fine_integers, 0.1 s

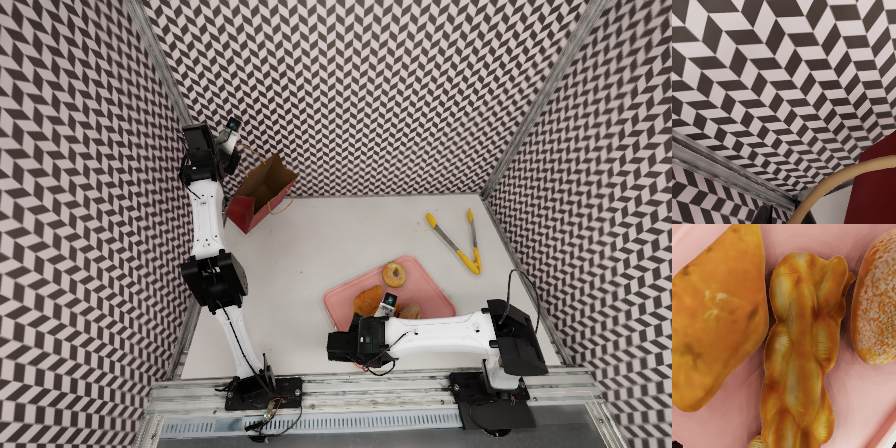R 134 -5 105, 52 -19 -83, -41 -91 -5, 94. L 592 419 370, 93 2 -38, -19 -84 -51, 8. Camera -112 116 881, 62 -2 -78, -3 -100 0
13352,-521,10487,28602,-6403,8880,9360,59243,41889,36969,-22747,6468,-15161,850

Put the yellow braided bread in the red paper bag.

12143,-411,10614,28132,-6250,8457,9360,58847,42238,36505,-23026,6465,-14706,740
